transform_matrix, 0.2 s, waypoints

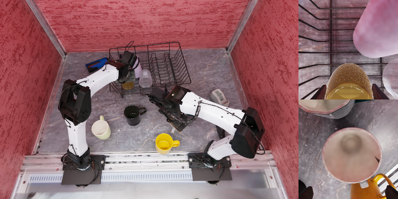R 163 -135 132, 12 -10 -99, -77 -64 -2, 94. L 445 107 100, 50 5 -87, 10 -99 0, 60. Camera -159 -29 889, 50 1 -87, -2 -100 -2
right matrix: 0.631 -0.767 0.117 0.163 -0.760 -0.642 -0.103 -0.135 0.154 -0.024 -0.988 0.132; gripper: 0.094
left matrix: 0.863 0.100 0.495 0.445 0.088 -0.995 0.047 0.107 0.497 0.003 -0.868 0.100; gripper: 0.060

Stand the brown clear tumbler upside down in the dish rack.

right matrix: 0.631 -0.767 0.113 0.161 -0.758 -0.641 -0.121 -0.139 0.166 -0.009 -0.986 0.134
left matrix: 0.866 0.107 0.488 0.444 0.094 -0.994 0.052 0.108 0.491 0.001 -0.871 0.099; gripper: 0.020
